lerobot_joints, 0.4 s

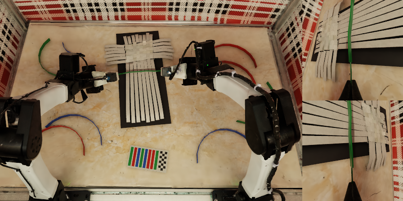R joints 16 117 76 -10 -21 -76, 475 -99 64, 47 51 -72, 84 0 55, 1. L joints -6 111 61 2 31 75, 452 171 55, 51 -58 -63, -83 -14 -54, 1. Camera -2 8 859, 40 -1 -92, -1 -100 1
{"right_j1.pos": 16.5, "right_j2.pos": 116.7, "right_j3.pos": 76.5, "right_j4.pos": -10.4, "right_j5.pos": -21.1, "right_j6.pos": -75.8, "right_grip.pos": 1, "left_j1.pos": -5.9, "left_j2.pos": 110.8, "left_j3.pos": 61.0, "left_j4.pos": 1.8, "left_j5.pos": 30.9, "left_j6.pos": 75.3, "left_grip.pos": 1}

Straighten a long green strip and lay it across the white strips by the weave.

{"right_j1.pos": 15.8, "right_j2.pos": 122.8, "right_j3.pos": 79.7, "right_j4.pos": -3.1, "right_j5.pos": -22.3, "right_j6.pos": -77.6, "right_grip.pos": 0, "left_j1.pos": -4.8, "left_j2.pos": 115.9, "left_j3.pos": 64.3, "left_j4.pos": 8.5, "left_j5.pos": 31.1, "left_j6.pos": 76.9, "left_grip.pos": 0}
